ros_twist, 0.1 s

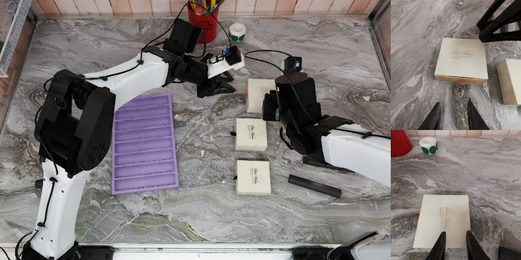R 393 -195 81, 77 -2 -64, -4 -100 -1, 27. L 441 -77 64, 4 -82 -56, -100 -5 -1, 34. Camera 29 8 693, 40 1 -92, 0 -100 -1

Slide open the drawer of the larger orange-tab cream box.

right_twist: {linear: {x: 0.001, y: 0.011, z: -0.002}, angular: {x: 0.00, y: 0.04, z: 0.00}}
right_gripper: {position: 0.026}
left_twist: {linear: {x: 0.003, y: -0.025, z: -0.005}, angular: {x: 0.01, y: -0.03, z: -0.14}}
left_gripper: {position: 0.033}
